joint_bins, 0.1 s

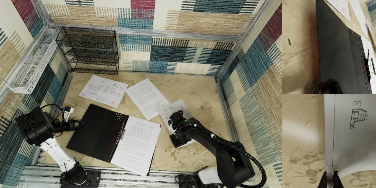R joints 27 83 46 -53 0 3, 196 -207 45, -1 0 -100, 40 -91 0, 8. L joints 42 118 58 -48 60 54, 296 375 24, 45 -75 -49, -25 -63 73, 18. Camera -110 11 967, 57 0 -82, 4 -100 3

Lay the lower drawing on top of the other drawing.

128 128 128 128 128 128 0 128 128 128 128 128 128 37
